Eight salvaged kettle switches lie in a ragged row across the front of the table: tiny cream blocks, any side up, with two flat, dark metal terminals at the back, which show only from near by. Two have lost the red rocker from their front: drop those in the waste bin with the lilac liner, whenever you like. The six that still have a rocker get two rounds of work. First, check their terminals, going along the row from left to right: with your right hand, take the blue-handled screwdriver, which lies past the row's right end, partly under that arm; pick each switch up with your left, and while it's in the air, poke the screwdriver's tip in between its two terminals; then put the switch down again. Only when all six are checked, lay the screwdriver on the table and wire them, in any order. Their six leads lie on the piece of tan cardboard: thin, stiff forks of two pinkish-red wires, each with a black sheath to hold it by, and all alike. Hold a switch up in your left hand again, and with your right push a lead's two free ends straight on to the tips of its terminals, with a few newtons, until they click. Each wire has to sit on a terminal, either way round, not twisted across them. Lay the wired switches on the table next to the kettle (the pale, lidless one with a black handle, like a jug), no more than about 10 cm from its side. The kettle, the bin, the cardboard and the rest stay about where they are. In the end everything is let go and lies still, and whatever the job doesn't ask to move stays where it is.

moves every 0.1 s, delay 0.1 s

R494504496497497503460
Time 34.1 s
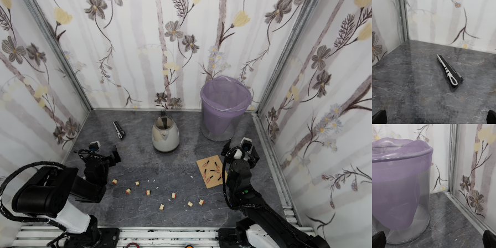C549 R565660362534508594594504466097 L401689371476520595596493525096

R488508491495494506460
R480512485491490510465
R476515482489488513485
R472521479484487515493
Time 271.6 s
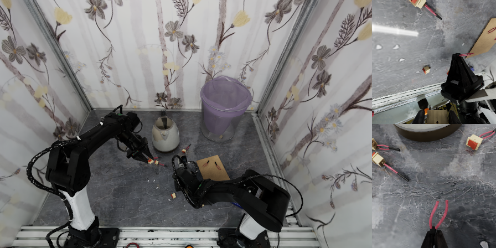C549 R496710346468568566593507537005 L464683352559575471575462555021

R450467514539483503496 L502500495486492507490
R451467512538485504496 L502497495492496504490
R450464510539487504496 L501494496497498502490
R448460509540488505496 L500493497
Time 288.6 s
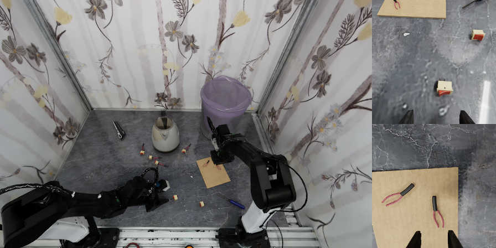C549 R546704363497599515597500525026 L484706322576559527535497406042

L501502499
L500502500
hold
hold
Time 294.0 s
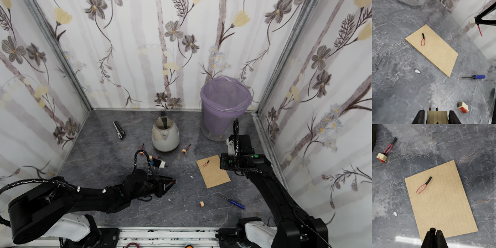C549 R546681350473583548594533497005 L490691336582534545555433450021

R456462499508509534496 L487469533467472451490
R447475516507504535496 L487470532467475450490
R449485531506503534496 L487468533469478447490
R452486539508503533496 L487465534470480445490
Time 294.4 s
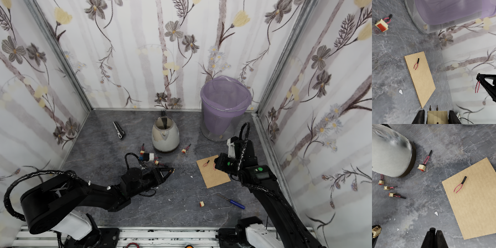C549 R532677351451570552578562491005 L488686347578515561521402496021

R455481542510502532496 L491468536479485456490
R456474543513501532496 L495467539488490468490
R456470543513500531496 L499469530497495479490
R456470542513499531496 L499477517500498488490
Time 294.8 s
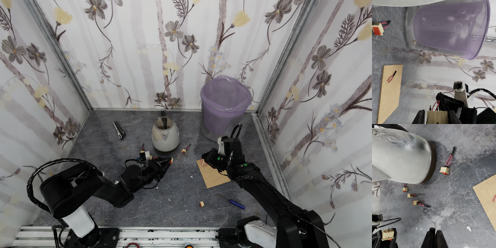C549 R521680360438558553562578488005 L487680357572503569493401511021

R456469540512497530496 L499489504500500494490
R456469539511496530496 L499493501501500497490
R453467537511494531496 L499493501501500497490
R450463536511493532496 L499493501
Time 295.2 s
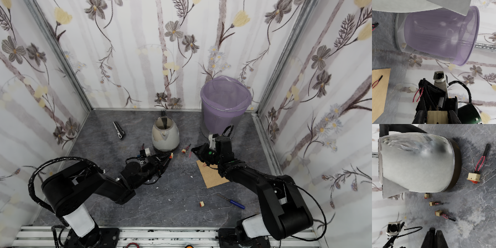C549 R509685369425543550542589486005 L487679357572501570489401513021

R452455524513494526496 L499494501
R455449510515496519496 L499495501
R470449503515498513496 L499496501
R484456506513501510496 L500498501
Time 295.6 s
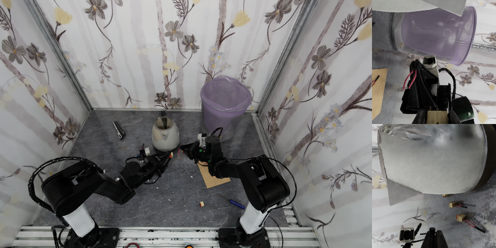C549 R495683371416529545527596489005 L487678358572499570487402512021

R497464512511503507496
R500468513510504506496
R500470511510503505496
R500471511509503504496
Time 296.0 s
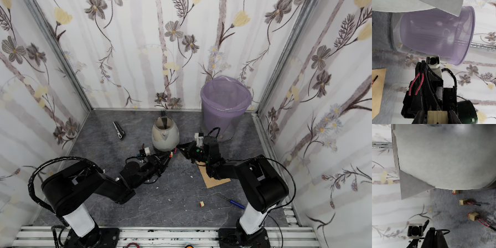C549 R494681371415526546524597491005 L487678358572499570487402512021

R500474510508502504496
R500479507507502503496
R501486503505501502496
R501492501
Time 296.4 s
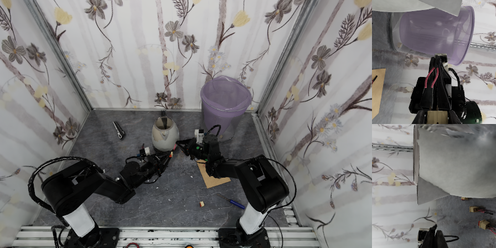C549 R493675374415519549521598498005 L487677358572498570487402511021

R501497500
hold
hold
hold
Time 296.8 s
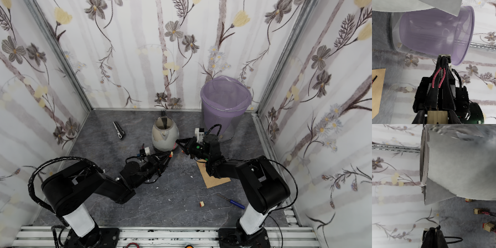C549 R493674374415518549521598499005 L487678358572499570487402512021

R499502497
R498503495499499499496
R497503493
R496505490498498499496
R497507491498498499496
R498509492497498499496
R498511492497498498496
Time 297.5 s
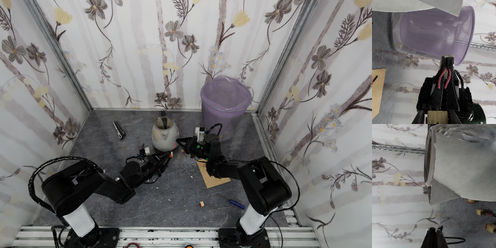C549 R493672374415517550520598500005 L487678358572499570487402512021

R498511493497499498496
R498511493497499498496
R498511493497499498496
R498510493497499498496
R498508495497499499496
R499505497
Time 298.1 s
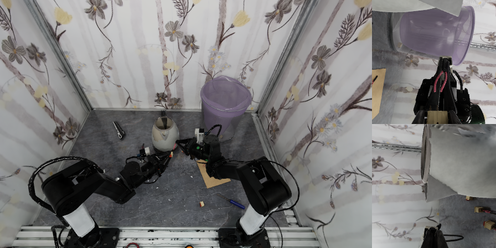C549 R493674372415519549521598498005 L487678358572499570487402512021

R500504498
R500503499
R500502499
hold
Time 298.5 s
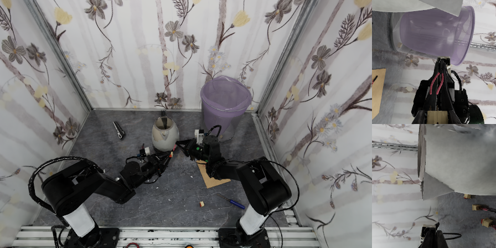C549 R493675372415520548521598497005 L487678358572499570487402512021

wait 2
R499500499
R498499497500499500496
R497499497
R498499497
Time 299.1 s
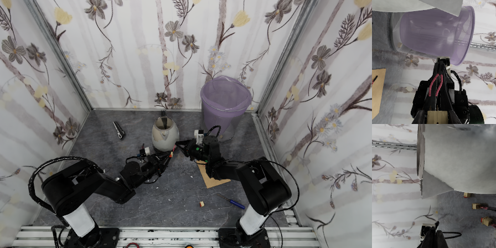C549 R492675371414520548521598497005 L487678358572499570487402512021

R499500498
R499500497
R499500497500499500496
R499499496
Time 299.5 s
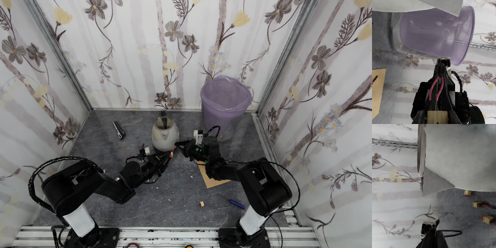C549 R492675370414520547521598497005 L487678358572499570487402512021

R498500495
R498500494500499500496
R498500494
R497500494500498500496
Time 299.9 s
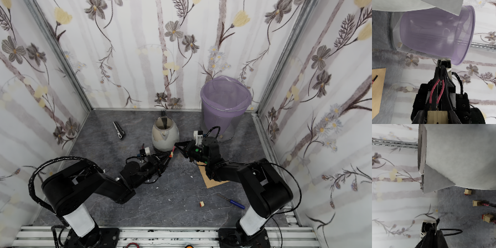C549 R492675369414520548522598497005 L487678358572499569487402512021

R497500495
R496500495
R497500495
R497500495
R496500495
R497500496
R497500496
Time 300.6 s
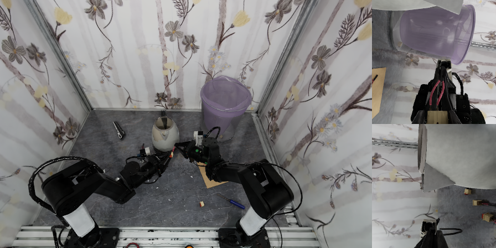C549 R492675369414520548522598498005 L487678358572499569487402512021

R497500497
R498500497
R498500497
R498500497
R498500497
R498500497
R498500497
R498500497
R498500497
R498500497
R498500497
R498500498
R498500498
R498500498
R498500498
R498500498
R498500498500498500532
R498500498500498500532
R500500501500500500522
R509500512501507499500
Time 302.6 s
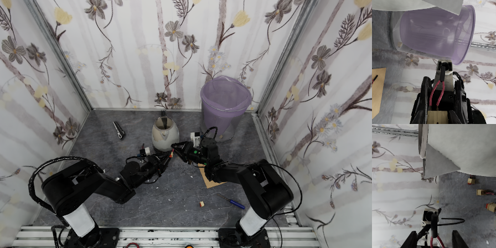C549 R488675364410520539521598498035 L487678358572499569487402512021

R511500515502509499500
R509500514502508499500
R515499514502508499500
R520498512501507499500
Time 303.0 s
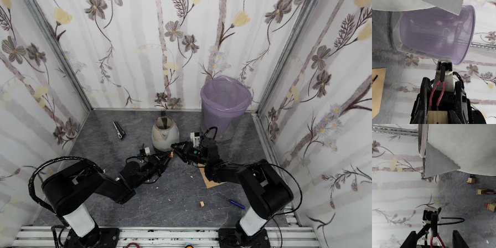C549 R490675366411520542521598498035 L487678358572499569487402512021

R524497508501505500500
R524497503
R526501500499502498500 L501504496501500504490
R526504497497501497500 L502508493502499507490
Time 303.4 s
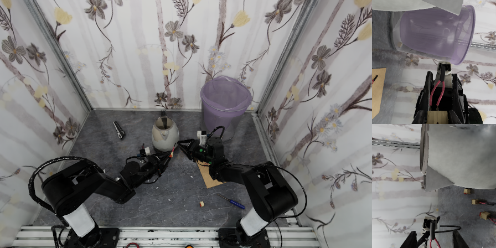C549 R498673369415520548521598498035 L487678358572499569488401511021

R524510496492504492500 L503512497506496519490
R522515495487508488500 L504515502508492530490
R519522494482510484491 L505516507511491540490
R521526497480512481491 L504514512514491546490
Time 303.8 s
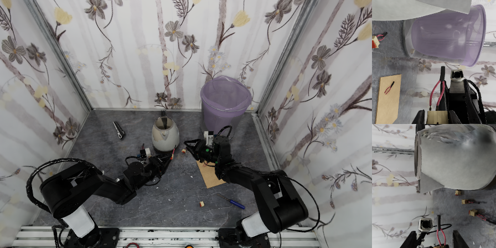C549 R506675367421533552530594487030 L489682359566512574515401503021

R522529500479513477494 L501519514513492552490
R525530500479513475500 L498526513512492557490
R528532499478513472500 L497527512511495559490
R530534496477512469500 L496526510511497561490
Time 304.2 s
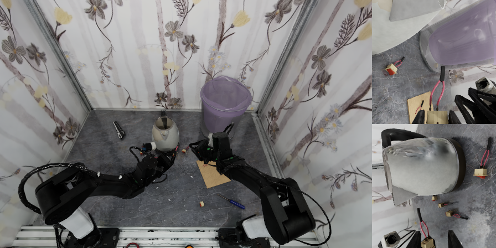C549 R513680369438558553547581466027 L491684364551530580560420492021

R531536494476509466500 L494530510510499562490
R533541492474508462500 L492535508508500564490
R536547489471506459500 L490536507506501564490
R539547486471504457500 L490533506506502564490
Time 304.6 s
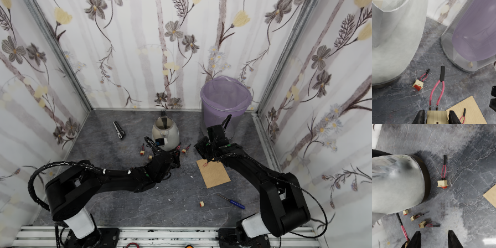C549 R519687371461580544564559450027 L492689368534544583590459485021

R540544484471500456500 L488536506504501547490
R541541482471498455500 L486541504502500531490
R538539482476497462500 L485533501500499517490
R536537482480497469500 L489518499500499509490
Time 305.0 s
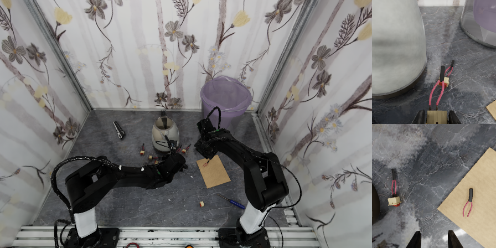C549 R528699371497598522580515442026 L492700370519552583598495481021

R529526482486498479500 L492517499501498504490
R519514488491499487500 L492527499501498503490
R512505492495500492500 L492538498501498503490
R508504494496500493500 L490544497500498503490
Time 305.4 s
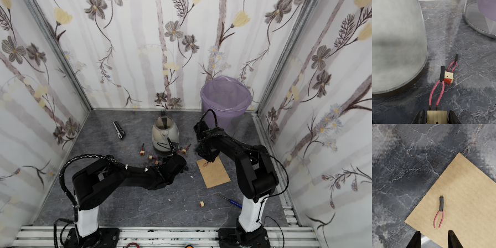C549 R532703368506599516582504443026 L492705370518552584598497481021

R507504493496500494500 L491534497
R507504493495501495500 L493522499
R506504494496501496500 L494510499502498499490
R504504496497501497500 L493506499
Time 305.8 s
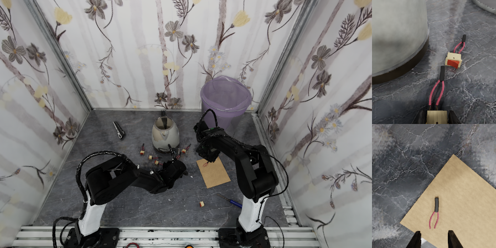C549 R533703368510599514582500443026 L492713370518552584598497481021

R502504497498500498500 L491506497
R501502499 L490507497500498502490
L489508496500498503490
L489508496500498503490
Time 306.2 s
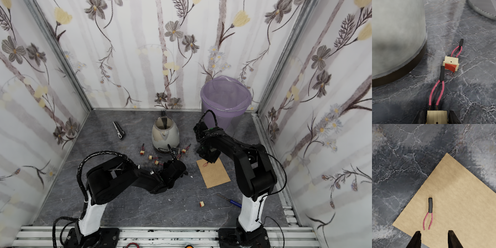C549 R534704367512599512582497443026 L491713370518551584598497481021

L491507497500498503490
L495504499
L498502500
hold
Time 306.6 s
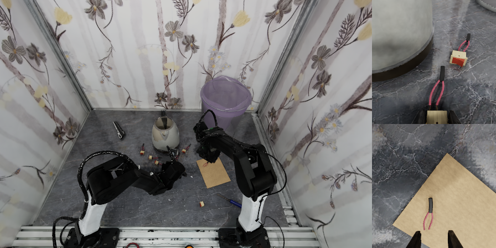C549 R534704367512599512582497443026 L490714370516551584598498482021

hold
hold
hold
L500501499499500500517
L500501499499500500517
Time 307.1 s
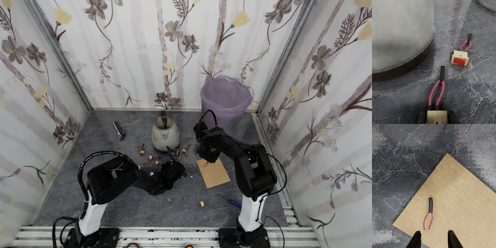C549 R534704367512599512582497443026 L490714370516551585598499483029

L500500499499500500515
hold
hold
hold
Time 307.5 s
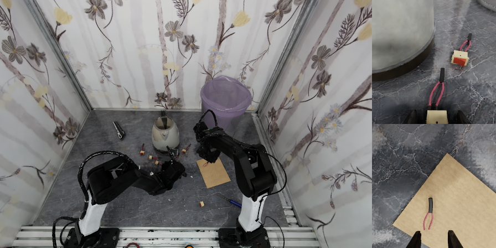C549 R534704367512599512582497443026 L489714369515551584598499483037

L501489492
L503477486500501500500
L510464470496510503500
L519454457493519505500
L528460446489529508506
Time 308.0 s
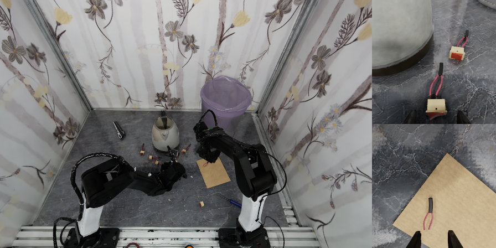C549 R534704367512599512582497443026 L492704362522554581597501474038

L532476438486536512506
L533494433483541516500
L534500431483543517500
L538496431484544514500
